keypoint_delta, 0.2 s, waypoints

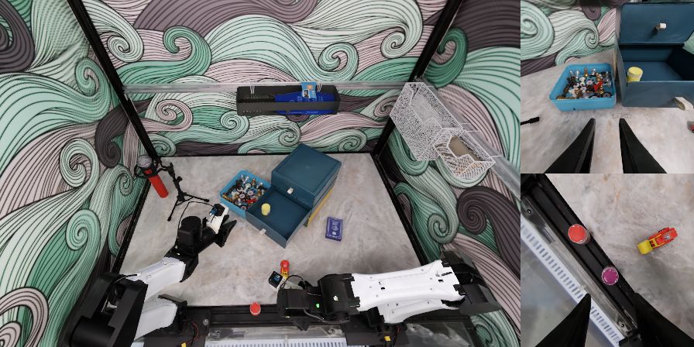R 88 776 159, -27 94 18, 59 2 81, 56. L -118 752 427, 59 34 73, 78 0 -63, 32. Camera 871, -1 76 65, 100 1 0

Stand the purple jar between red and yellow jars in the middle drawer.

R504509493498501504507499509 L500500500500500500500500500
